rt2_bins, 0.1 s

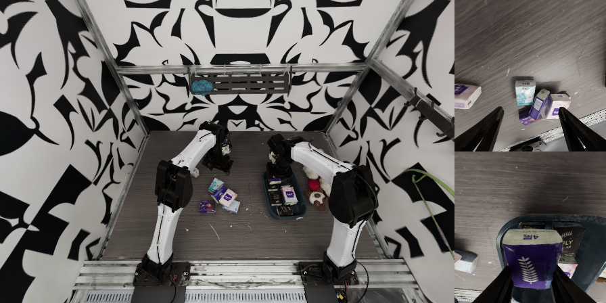R 361 -156 84, 3 5 -100, 7 -100 -5, 42. L 391 101 105, -9 -12 -99, -44 -89 15, 80. Camera -54 65 801, 63 0 -78, 0 -100 0

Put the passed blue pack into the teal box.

0 128 128 128 128 128 128 163 128 128 125 135 127 126 17
